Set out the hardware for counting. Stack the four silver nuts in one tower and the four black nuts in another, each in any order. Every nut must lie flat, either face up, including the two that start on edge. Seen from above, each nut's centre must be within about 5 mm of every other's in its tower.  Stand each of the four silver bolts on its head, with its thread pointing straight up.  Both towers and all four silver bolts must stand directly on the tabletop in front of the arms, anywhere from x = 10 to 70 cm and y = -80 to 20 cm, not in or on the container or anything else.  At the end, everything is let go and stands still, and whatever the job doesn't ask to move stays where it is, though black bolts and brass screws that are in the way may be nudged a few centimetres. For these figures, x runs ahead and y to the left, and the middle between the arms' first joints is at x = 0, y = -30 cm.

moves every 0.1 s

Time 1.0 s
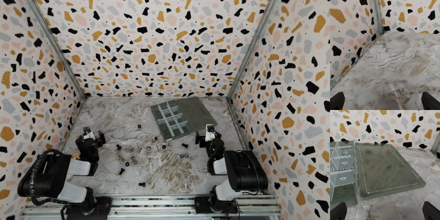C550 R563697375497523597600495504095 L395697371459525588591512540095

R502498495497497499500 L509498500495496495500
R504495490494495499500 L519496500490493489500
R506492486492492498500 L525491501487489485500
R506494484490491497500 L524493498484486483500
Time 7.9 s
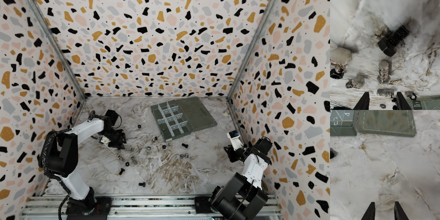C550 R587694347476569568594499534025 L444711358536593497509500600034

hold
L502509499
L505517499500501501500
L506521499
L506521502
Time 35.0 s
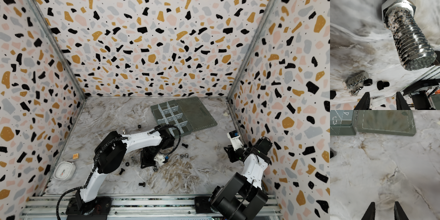C550 R587695347476569568594500533025 L471711330454587483511486402033

L495493513506530493500
L496494513506530493500
L497494514506530493500
L498494514507530492500
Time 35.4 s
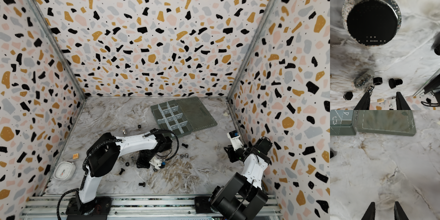C550 R587695347476569568594500533025 L467711330455589495484486402033

L499494514507530492500
L499494514507530492500
L501494515507530492500
L501495515507530493500
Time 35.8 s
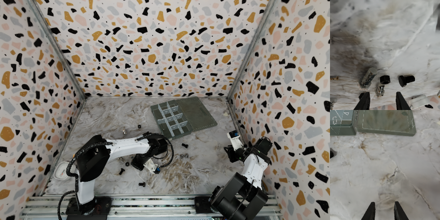C550 R587695347476569568594500533025 L463711331459591507459488410033

L502495515507530493500
L503495515507529493500
L503494515507528493500
L506494515507522493500
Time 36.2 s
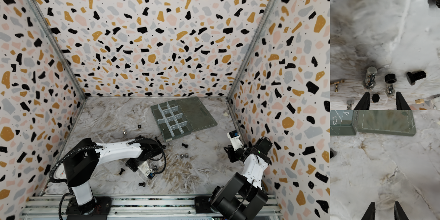C550 R587695347476569568594500533025 L461712332466593517437491423033

L505493515507522493500
L504494516507522493500
L504493514507519494500
L506492515507513495500
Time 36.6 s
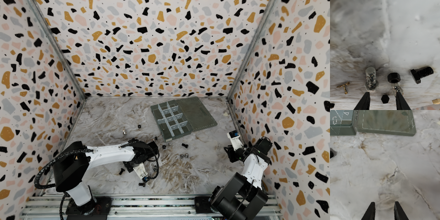C550 R587695347476569568594500533025 L459712332474594523423494437033

L509492514506507495500
L508493513506504496500
L506493511506502497500
L505493510506501497500
